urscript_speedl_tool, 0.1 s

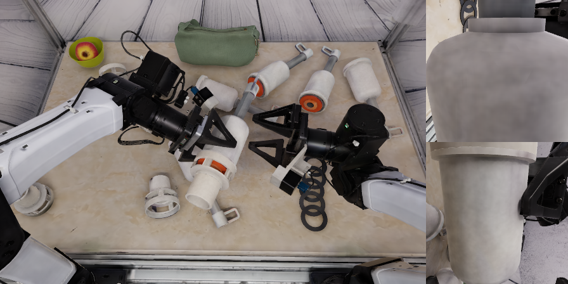R 84 484 274, -97 4 23, -1 -99 13, 85. L 8 490 241, 86 42 -30, 43 -90 -3, 72. Camera 695, -1 88 47, 100 1 0

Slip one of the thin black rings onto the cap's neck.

speedl(in_tool([-0.059, -0.098, -0.113, 0.42, -0.52, 0.78]), a=5) # right
rq_move(22) # right
speedl(in_tool([0.072, -0.010, -0.073, 0.18, 0.51, -0.42]), a=5) # left
rq_move(94) # left
